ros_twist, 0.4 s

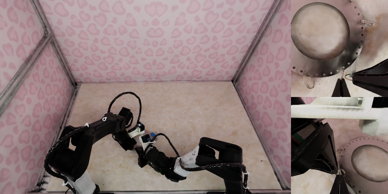R 225 107 50, 62 66 -42, 58 -75 -32, 2. L 237 140 43, -12 -29 -95, -76 -59 27, 2. Camera -123 56 879, 64 1 -77, -1 -100 -1

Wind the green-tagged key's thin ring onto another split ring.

right_twist: {linear: {x: 0.000, y: 0.000, z: 0.000}, angular: {x: 0.00, y: 0.00, z: 0.00}}
right_gripper: {position: 0.000}
left_twist: {linear: {x: -0.009, y: -0.002, z: 0.003}, angular: {x: 0.00, y: 0.00, z: 0.00}}
left_gripper: {position: 0.000}
